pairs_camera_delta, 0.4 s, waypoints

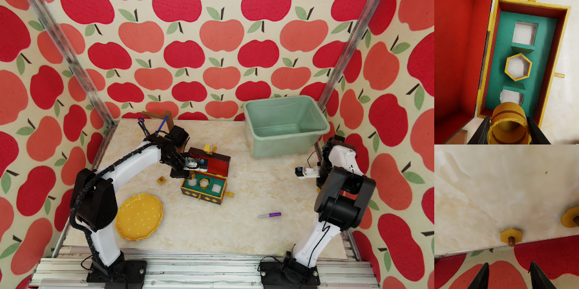R 448 167 883, 21 63 75, 26 -77 58, 46. L -113 121 869, 36 52 77, -10 85 -52, 39. Camera 885, -1 -61 -79

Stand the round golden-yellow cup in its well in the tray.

R: position x=+16 y=+2 z=+9 rotation rx=-0.4 ry=+0.9 rz=+0.3 grip=-1 | L: position x=+0 y=-1 z=-1 rotation rx=+0.1 ry=+0.0 rz=+0.0 grip=-39
